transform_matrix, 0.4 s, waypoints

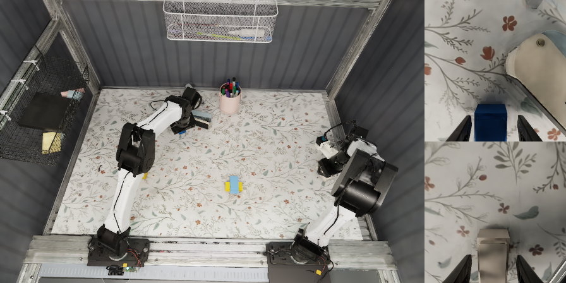R 305 -455 29, 17 6 -98, 37 -93 0, 49. L 504 133 24, 32 14 -94, 44 -90 1, 49. Camera -155 -9 940, 54 1 -84, 2 -100 1
right matrix: 0.912 0.373 0.169 0.305 0.367 -0.928 0.064 -0.455 0.181 0.004 -0.984 0.029; gripper: 0.049
left matrix: 0.840 0.441 0.316 0.504 0.418 -0.897 0.141 0.133 0.346 0.014 -0.938 0.024; gripper: 0.049

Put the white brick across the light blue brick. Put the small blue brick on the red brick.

right matrix: 0.918 0.364 0.158 0.302 0.360 -0.931 0.058 -0.455 0.169 0.004 -0.986 0.024; gripper: 0.043
left matrix: 0.846 0.434 0.310 0.502 0.410 -0.901 0.142 0.134 0.341 0.007 -0.940 0.020; gripper: 0.043
